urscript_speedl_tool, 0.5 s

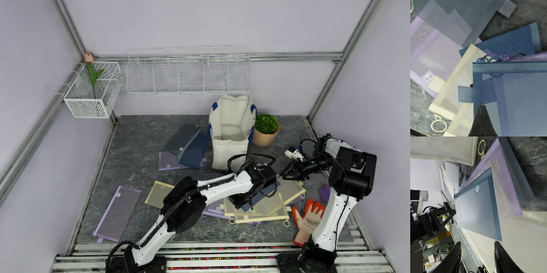R 350 812 440, -84 53 -10, 53 85 4, 41. L 138 837 342, -9 98 15, 81 -1 59, 0. Camera 900, 0 78 63, 100 0 0

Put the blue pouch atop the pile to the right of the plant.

speedl(in_tool([0.000, 0.000, 0.000, 0.00, 0.00, 0.00]), a=5) # right
rq_move(144) # right
speedl(in_tool([-0.004, 0.004, 0.025, 0.04, -0.01, -0.01]), a=5) # left
rq_move(255) # left
